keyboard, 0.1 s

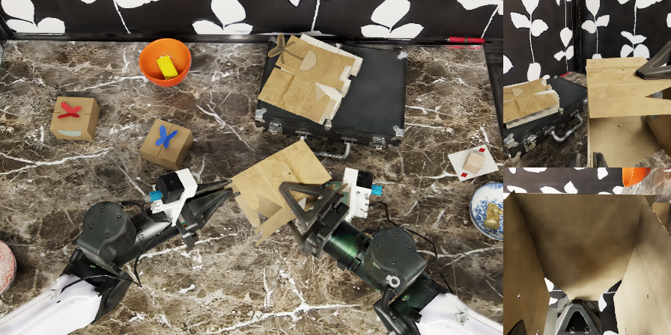R 43 734 265, -77 5 64, 3 100 -4, 83. L -59 727 281, 87 2 50, 50 -1 -87, 9. Camera 939, -2 92 40, 100 2 0

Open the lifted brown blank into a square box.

R> x3 L> a7 f1 s11 q1
